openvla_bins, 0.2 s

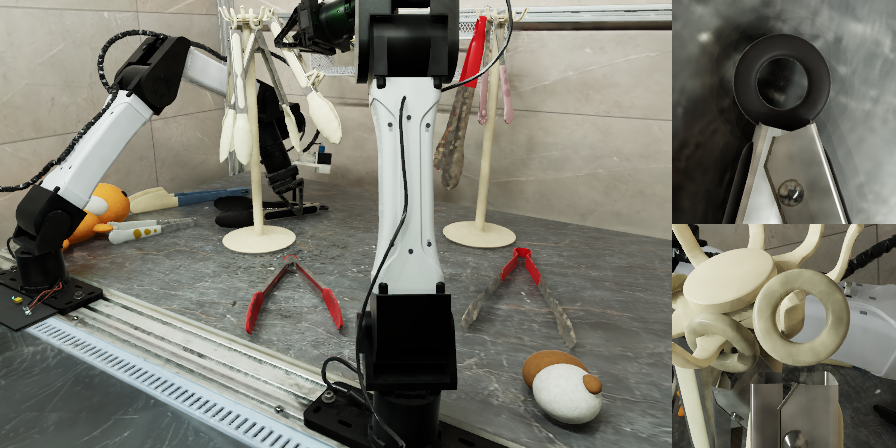R -80 -297 844, -82 12 56, 56 -8 83, 25. L -91 -39 1132, 35 90 26, 22 20 -96, 83. Camera 372, 0 -94 -34

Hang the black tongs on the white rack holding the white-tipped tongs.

128 129 128 128 127 129 0 128 128 128 128 128 128 226
